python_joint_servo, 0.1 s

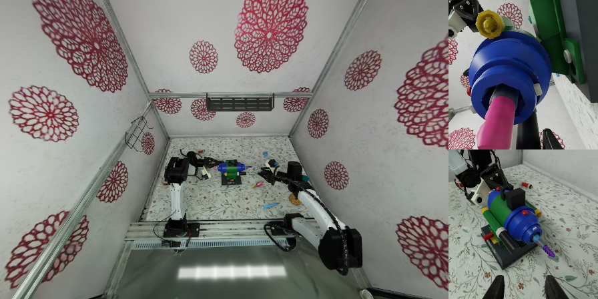R joints 2 56 32 -11 -49 -25, 268 -168 191, 53 77 -36, 82 -57 0, 35. L joints -4 131 59 71 86 111, 394 105 107, -1 -100 1, 35 -1 -94, 34. Camera -137 65 878, 65 -1 -76, -2 -100 0
right.servo_j([0.030, 0.975, 0.561, -0.185, -0.854, -0.439])
right.gripper.move(0.035)
left.servo_j([-0.074, 2.278, 1.025, 1.240, 1.495, 1.929])
left.gripper.move(0.034)

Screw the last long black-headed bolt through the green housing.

left.servo_j([-0.065, 2.279, 1.022, 1.240, 1.469, 1.924])
left.gripper.move(0.035)
